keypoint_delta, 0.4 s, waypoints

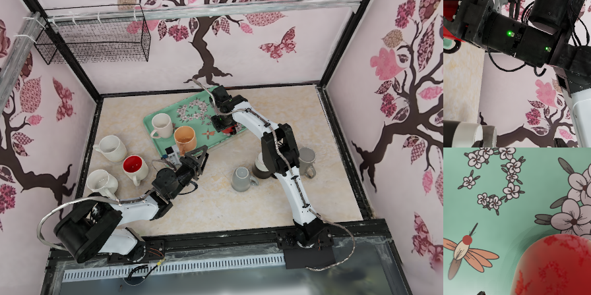R -19 896 622, -20 93 31, 87 3 48, 46. L -76 765 412, 61 2 80, 1 -100 2, 44. Camera 956, -2 87 49, 100 2 0

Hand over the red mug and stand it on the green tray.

R498456503484489519492490523 L500500499499496501499505501
